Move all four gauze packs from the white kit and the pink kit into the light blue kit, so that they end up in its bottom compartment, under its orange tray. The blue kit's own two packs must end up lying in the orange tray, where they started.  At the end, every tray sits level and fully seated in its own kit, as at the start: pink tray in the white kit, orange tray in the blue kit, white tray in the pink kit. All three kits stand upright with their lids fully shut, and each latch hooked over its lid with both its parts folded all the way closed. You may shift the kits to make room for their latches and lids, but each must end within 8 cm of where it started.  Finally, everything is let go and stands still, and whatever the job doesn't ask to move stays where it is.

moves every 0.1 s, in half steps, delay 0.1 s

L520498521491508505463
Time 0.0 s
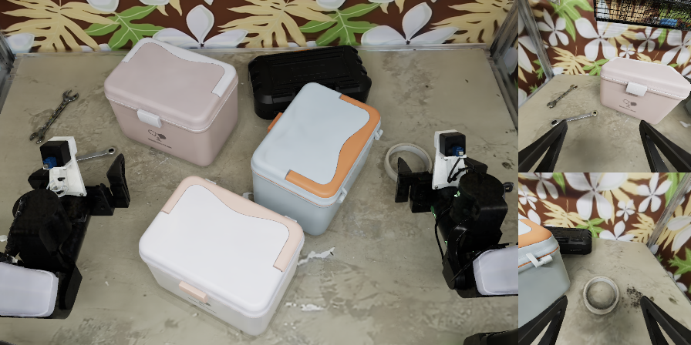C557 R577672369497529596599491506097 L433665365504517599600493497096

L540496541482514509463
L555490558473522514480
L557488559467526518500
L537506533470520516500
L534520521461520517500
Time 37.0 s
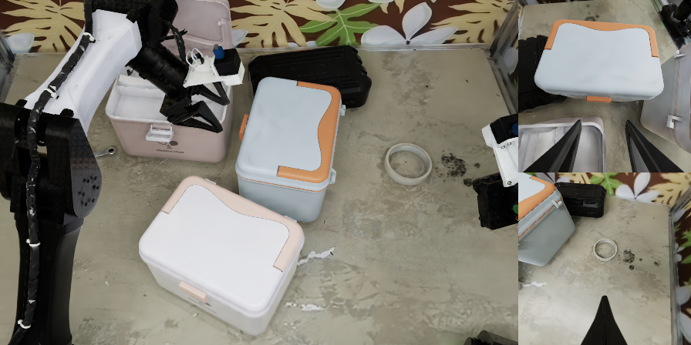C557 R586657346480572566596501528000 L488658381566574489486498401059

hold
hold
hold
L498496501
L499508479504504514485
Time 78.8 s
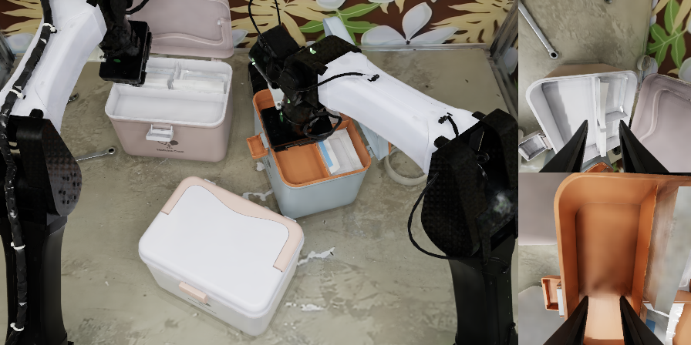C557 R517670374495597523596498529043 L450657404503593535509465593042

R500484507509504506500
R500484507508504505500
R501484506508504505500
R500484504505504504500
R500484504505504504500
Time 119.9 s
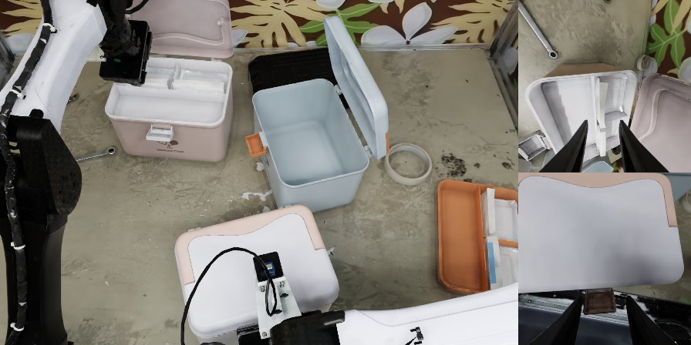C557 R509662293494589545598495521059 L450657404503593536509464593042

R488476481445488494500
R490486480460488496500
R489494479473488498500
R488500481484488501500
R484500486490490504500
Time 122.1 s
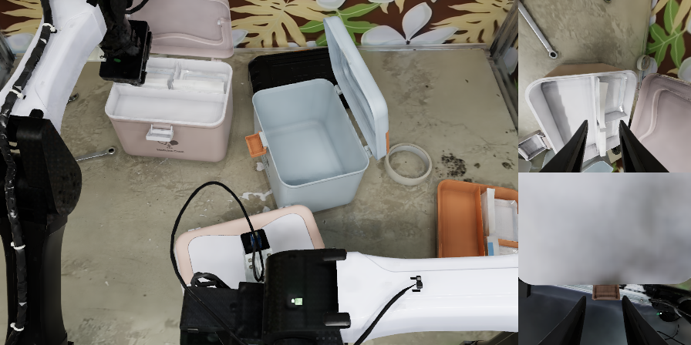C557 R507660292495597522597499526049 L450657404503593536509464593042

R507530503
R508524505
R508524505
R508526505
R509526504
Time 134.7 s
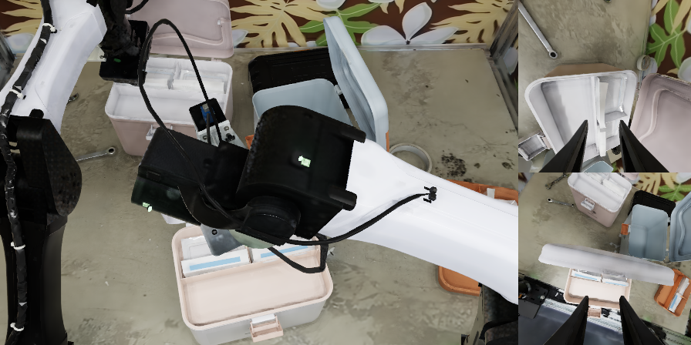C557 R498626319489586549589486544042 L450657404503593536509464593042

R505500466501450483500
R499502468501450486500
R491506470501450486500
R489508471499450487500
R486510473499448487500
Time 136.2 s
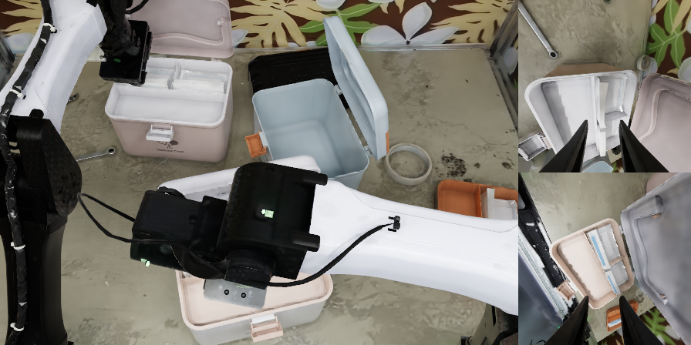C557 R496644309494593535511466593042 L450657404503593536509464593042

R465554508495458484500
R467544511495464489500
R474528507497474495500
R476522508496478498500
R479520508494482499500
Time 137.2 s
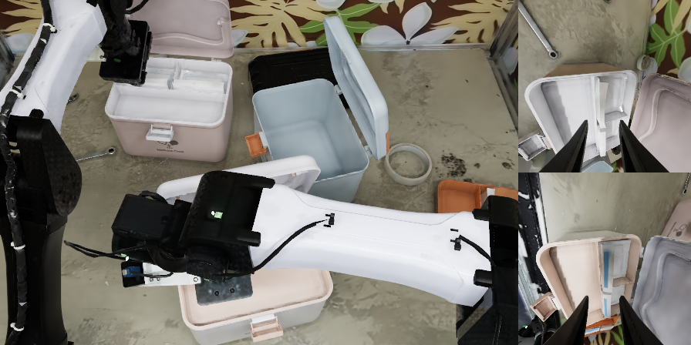C557 R491654313497595532482468593042 L450657404503593536509464593042

R484518505496492500500
R487512501496494500500
R487508498497496502500
R489506497
R489504497
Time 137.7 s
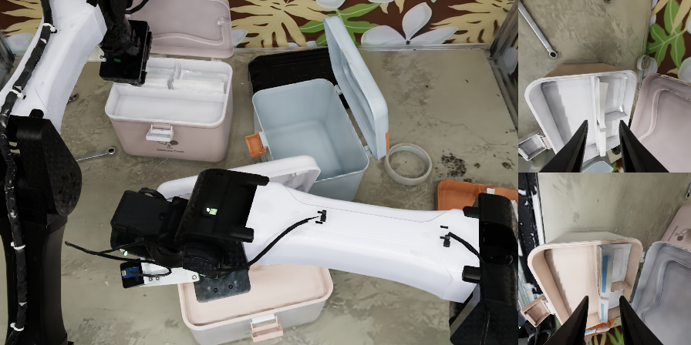C557 R490656314497595531479469593042 L450657404503593536509464593042

R489504497
R492504498
R492502498
R494500499
hold
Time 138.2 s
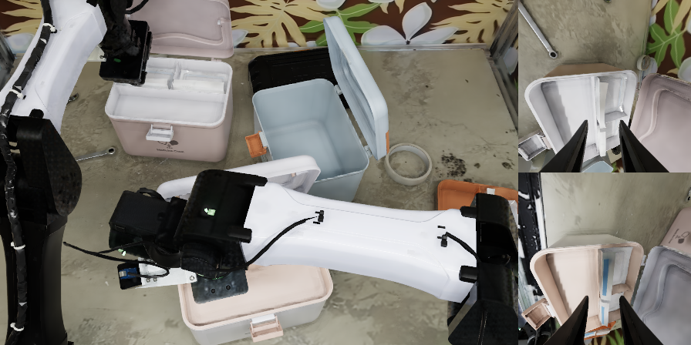C557 R489656314496595530478470593042 L450657404503593536509464593042

hold
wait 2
R500510504494500499500
R499520506489500497500
R498526508486500497500
R498520504489500497500
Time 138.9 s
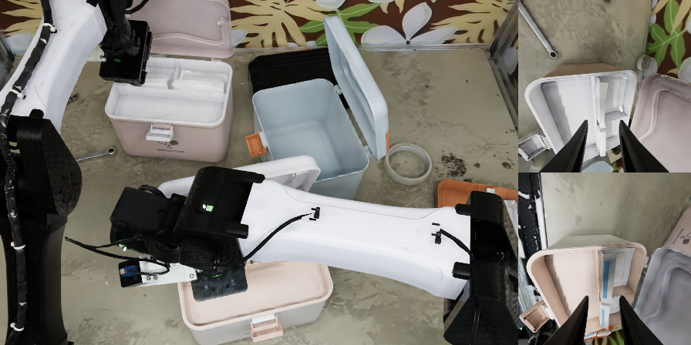C557 R489659315498596526479474594042 L450657404503593536509464593042

R496514500491498501500
R496510498494498501500
R496514500494498501500
R498518501
R501524502494498499500
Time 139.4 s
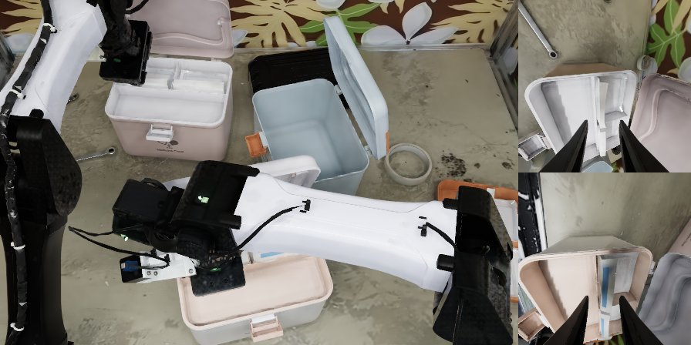C557 R488661316497597522479477595042 L450657404503593536509464593042

R503524498493498497500
R505520497495498496500
R505514497
R507512496
R507510496
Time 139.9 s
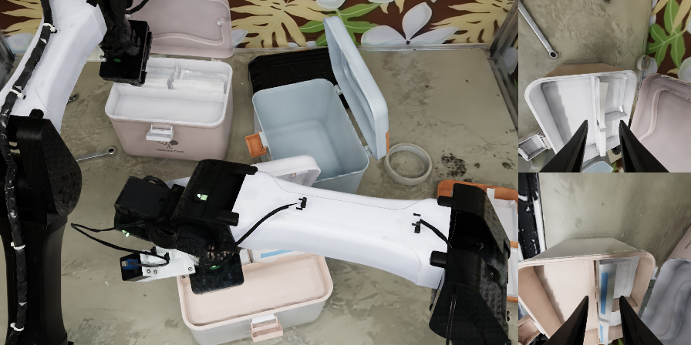C557 R488663317497598521479479595042 L450657404503593536509464593042

R507510496
R505508497
R505506497
R503504498
hold
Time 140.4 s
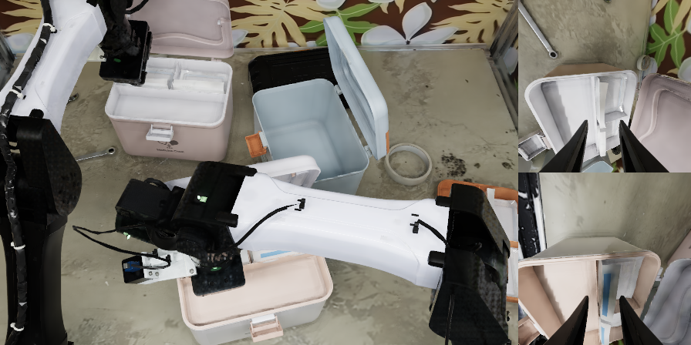C557 R489664316498598520478480596042 L450657404503593536509464593042

hold
hold
R500500500500500500460
R500500500500500500460
R500500500500500500480
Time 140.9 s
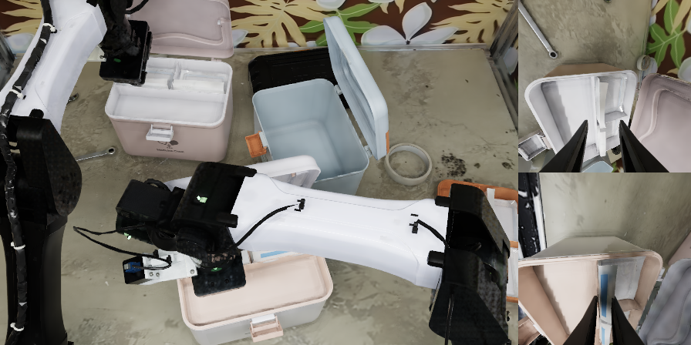C557 R489664316498598520478480595000 L450657404503593536509464593042

hold
hold
hold
hold
hold
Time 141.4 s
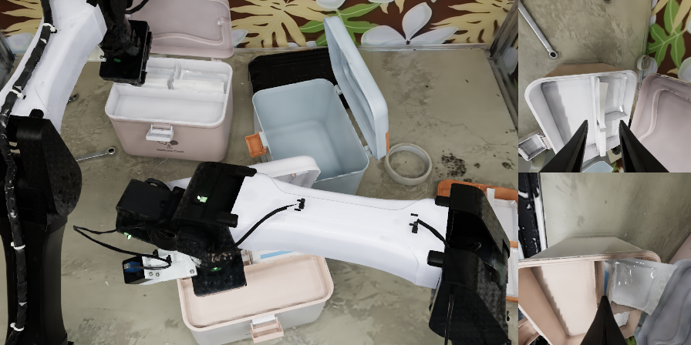C557 R489664316498598519478481596001 L450657404503593536509464593042

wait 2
R502480496504500500500
R504460491508500502500
R505432485510500505500
R502406477511500514500
R504388469506500522500
R512376467502500527500
R516372464499500529500
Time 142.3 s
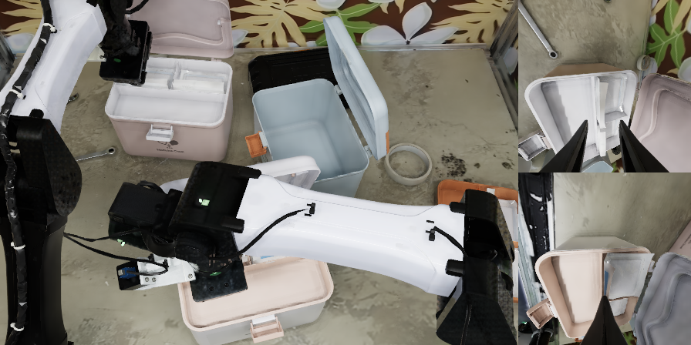C557 R489654312495597522476477594001 L450657404503593536509464593042

R514376461496498531500
R513394459493498528500
R514408461491498524500
R510434470493498519500
R508452479495500515500
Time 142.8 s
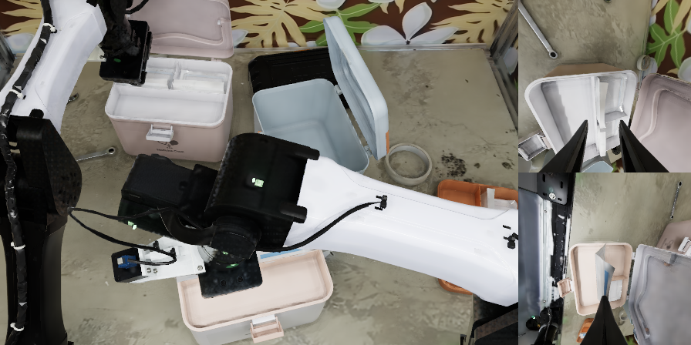C557 R490639308482596520477476594001 L450657404503593536509464593042

R505464485497500511500
R504466488497502511500
R503466489498502513500
R501466490498502513500
R499468491500502512500
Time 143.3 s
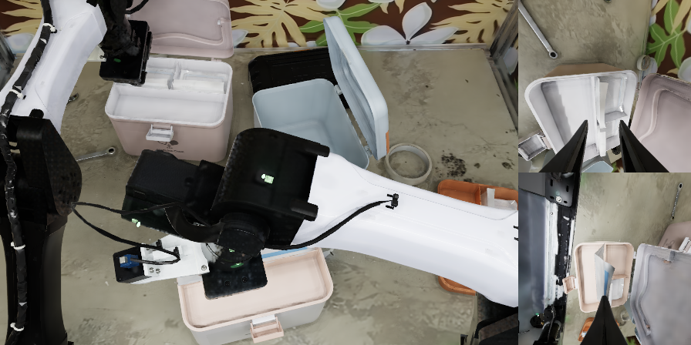C557 R491637307481597518477478595001 L450657404503593536509464593042

R499476494501500509500
R499488498
R500500500
R498506501
R498506501
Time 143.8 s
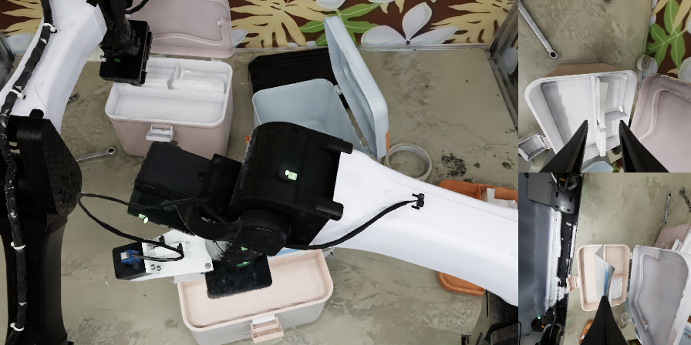C557 R491634306477595519479476595001 L450657404503593536509464593042

R498506501
R498504501
R498504501
R498504501
R498504501
R498504501
R498504501
R523498500498510501500
R547490497498518504500
R576484498496526505500
R592470500499532510500
R592468504500534512500
R595478509498536508500
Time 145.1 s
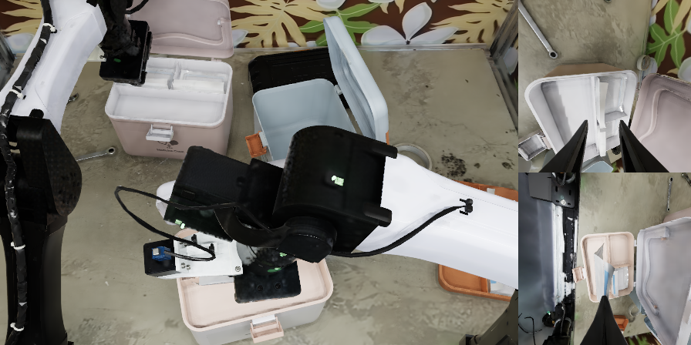C557 R503631303476595519491478597001 L450657404503593536509464593042

R595488517499538506500
R597496520498538504500
R572498517499528503500
R573498519499528503500
R575500522499528503500
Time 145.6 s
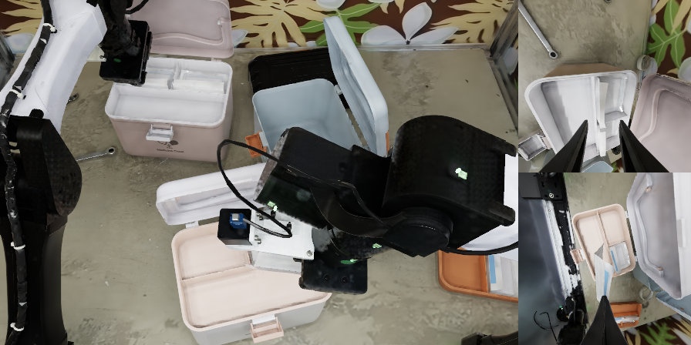C557 R518628306476595522511480597001 L450657404503593536509464593042

R591504526499534503500
R570500518499524503500
R568500519500524504500
R571504527498526504500
R583508536497530502500
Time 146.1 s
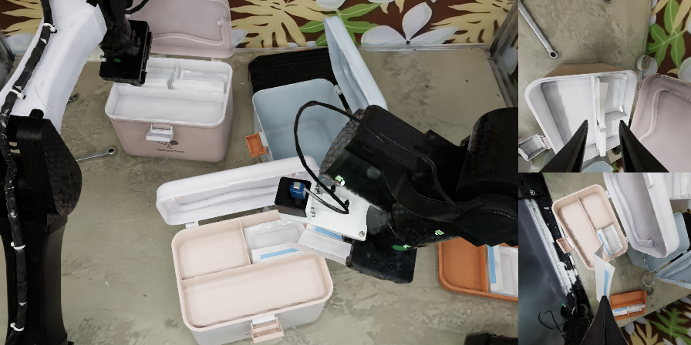C557 R533628311478594526530481594001 L450657404503593536509464593042

R561504523499520503500
R553502526498516504500
R553504533498518504500
R561504545496524505500
R543498554497524507500
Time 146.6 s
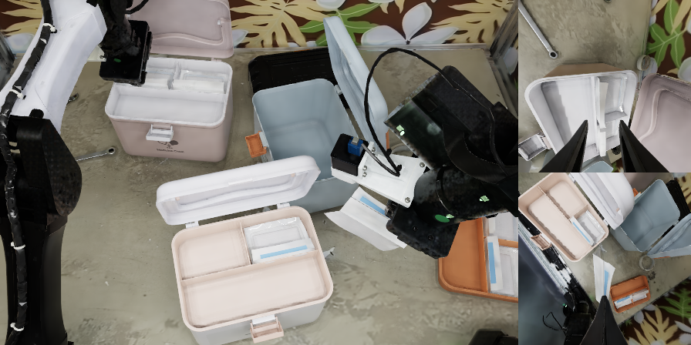C557 R546628320481594530551484584001 L450657404503593536509464593042

R523490564496524509500
R506486562498518508500
R481480568499518510500
R463478570501518513500
R451474577501524516500
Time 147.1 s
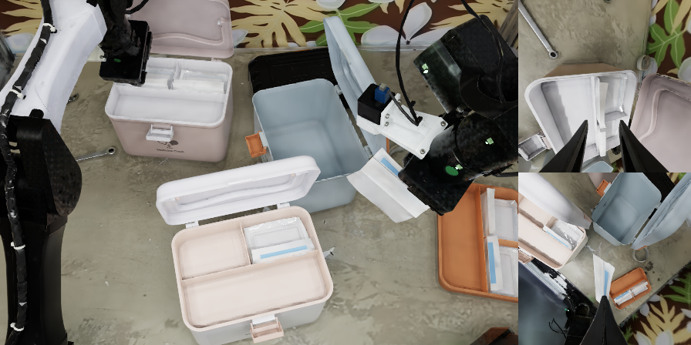C557 R548626331483594529564488576001 L450657404503593536509464593042

R463482558501520513500
R461486559501522513500
R455488561501526513500
R445486574501530513500
R457492560500524512500
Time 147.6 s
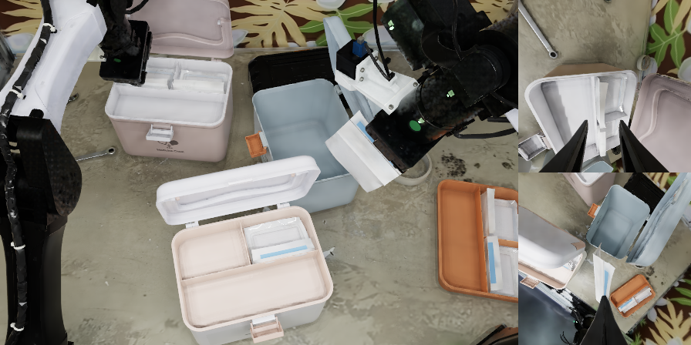C557 R540623343481593530575494566001 L450657404503593536509464593042

R458500561500524512500
R457500564500526512500
R448500579501530513500
R459504563502524511500
R461514562501526509500
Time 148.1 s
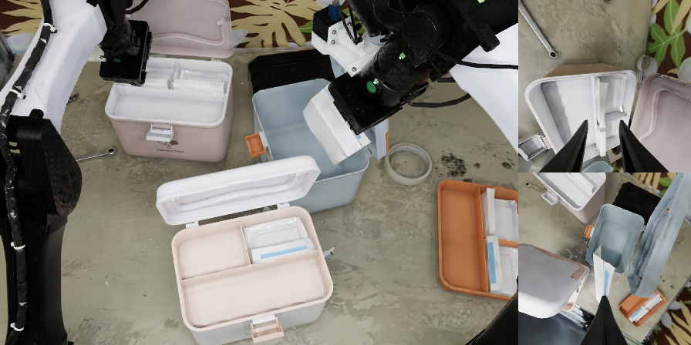C557 R531625355480593530584500554001 L450657404503593536509464593042

R461514566502528511500
R452514582503532512500
R466514566503526508500
R469522568501526509500
R473524571501528509500
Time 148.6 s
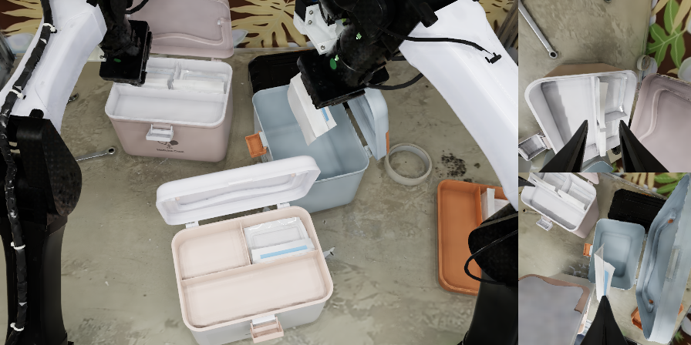C557 R524629365480593530591506541001 L450657404503593536509464593042

R469526583502532511500
R481542573506526494500
R495554557507520477500
R512558542511514460500
R516558537514508454500
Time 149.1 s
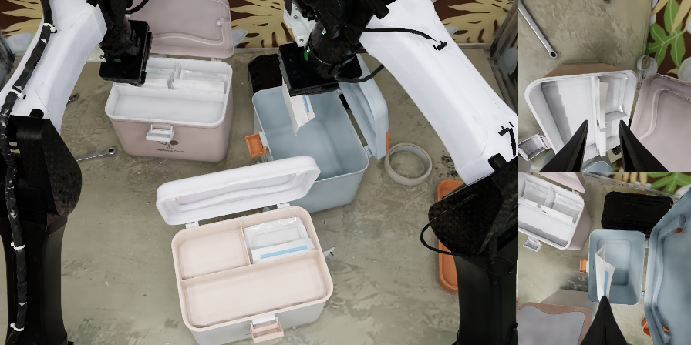C557 R520637375489594532596501529001 L450657404503593536509464593042

R521564534512506448500
R527570535513506445500
R533586538508506448500
R535594537507506454500
R531574535505504466500
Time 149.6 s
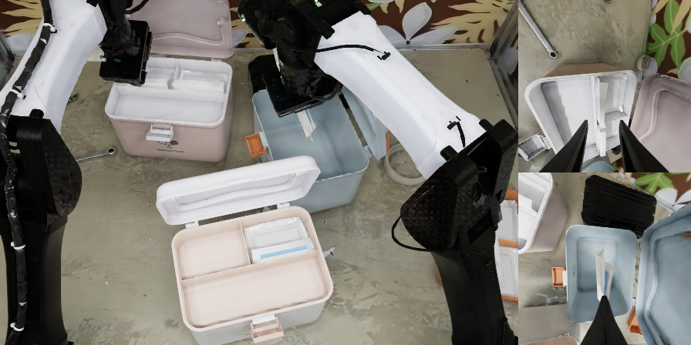C557 R523651379516592534592474528001 L450657404503593536509464593042

R528572537504504476500
R527572540502504485500
R523560533502502487500
R516560530500502496500
R509554525499500503500
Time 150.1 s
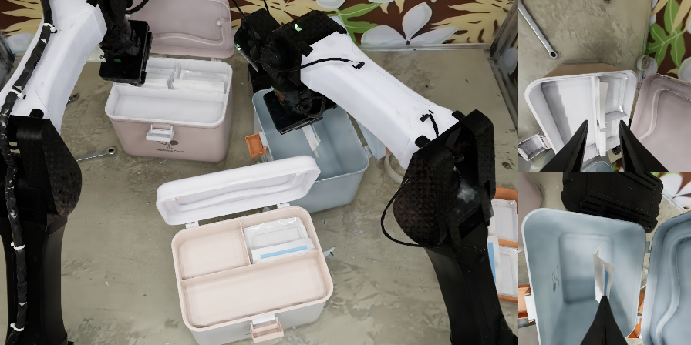C557 R525662382524591533591467526001 L450657404503593536509464593042

R501556521496500512500
R492556517494498520500
R492536517497498518500
R490532514499498517500
R487524513500498519500
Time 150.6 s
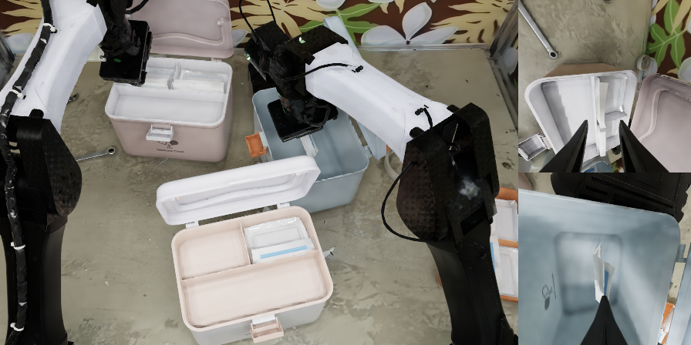C557 R525672383516594529593476526001 L450657404503593536509464593042

R488526512499498517500
R495514510501498513500
R496508512503498512500
R496508509501498513500
R496508509501498513500
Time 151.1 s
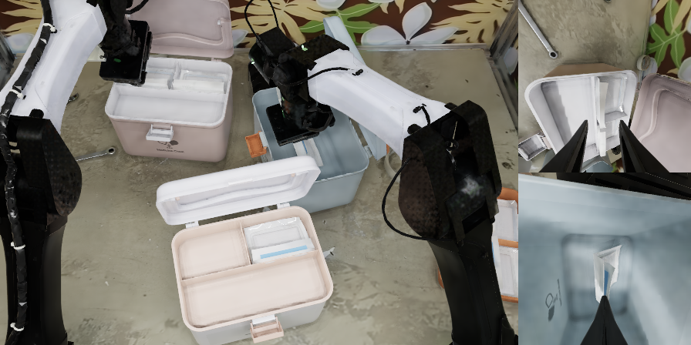C557 R522677383509596526595484527001 L450657404503593536509464593042

R497506511501498513500
R497506511501498513500
R498500508504498510500
R501496509504498507500
R503492508505498504500
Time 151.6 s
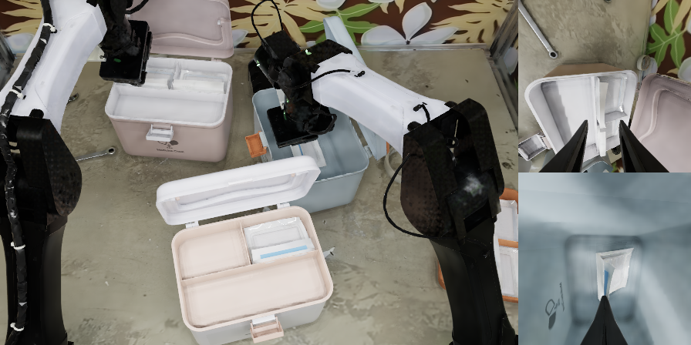C557 R521680384503597524596491527001 L450657404503593536509464593042

R505488509505498504500
R507488507
R507488507
R506486506
R503484505
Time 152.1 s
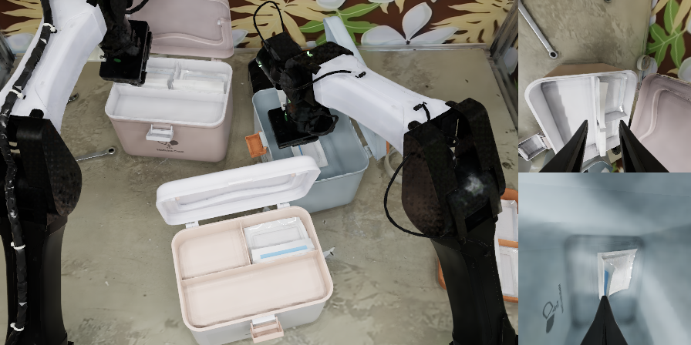C557 R522680384502597524596492527001 L450657404503593536509464593042

R499488503
R501494502
hold
R502504499
R502504499
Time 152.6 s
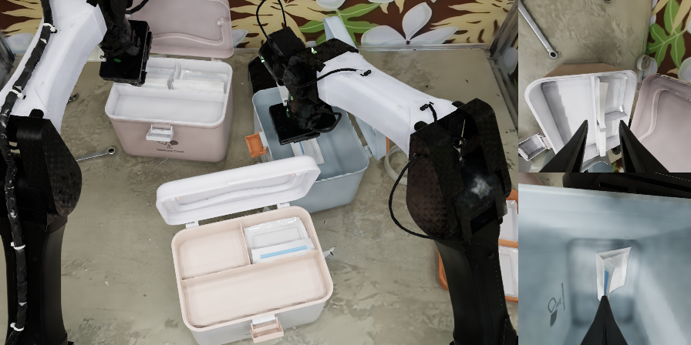C557 R522678385500597526596492528001 L450657404503593536509464593042

hold
hold
R500504500
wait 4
R500504500499500498540
R502502499499500498540
R500502500499500498527
hold
hold
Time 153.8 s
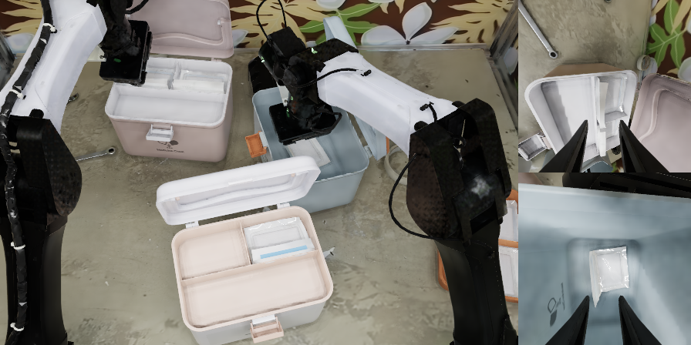C557 R522678385500597526596492528041 L450657404503593536509464593042

hold
hold
hold
R510482496505500485500
R517458494508500471500
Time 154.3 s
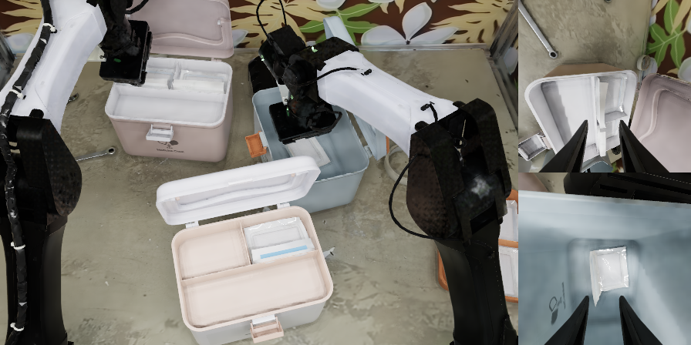C557 R522677385501596526596491527042 L450657404503593536509464593042

R521434492512502467500
R514422484512500467500
R513426475509500469500
R514428473507500472500
R514428473507502477500
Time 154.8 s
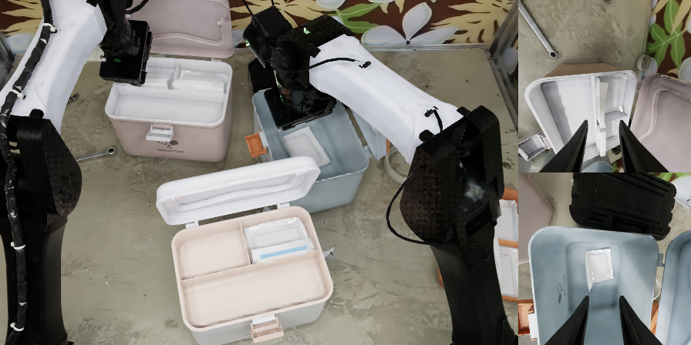C557 R523661385515592536593474527042 L450657404503593536509464593042

R511430472507502477500
R495430465507494484500
R478428460508484490500
R472420447507470496500
R470400441510460501500
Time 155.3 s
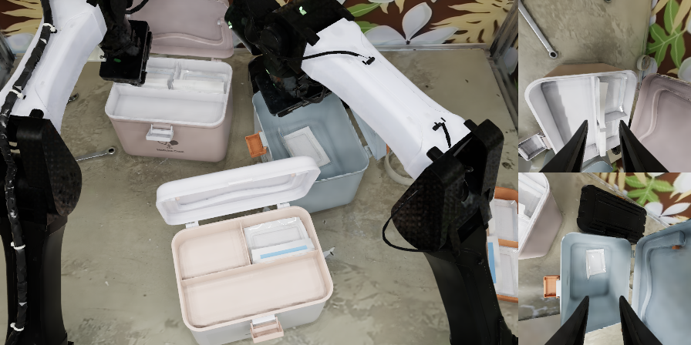C557 R519647380518589543589467532042 L450657404503593536509464593042

R489370429514452503500
R504348422517448508500
R523350408515446505500
R537374397511444498500
R538418399505448492500
